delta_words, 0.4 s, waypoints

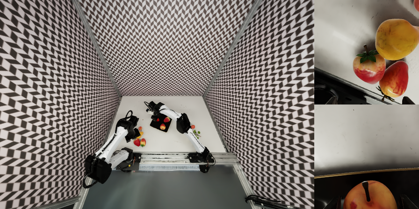R -26 836 490, -14 98 13, 46 -5 89, 58. L -204 765 252, 0 100 0, 86 0 51, 67. Camera 882, -1 78 63, 100 1 0

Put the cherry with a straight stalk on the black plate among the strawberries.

R right 48 up 50 near 15 tipnear 1 cw 9 tipleft 2 close 1 L right 0 tipaway 0 open 1
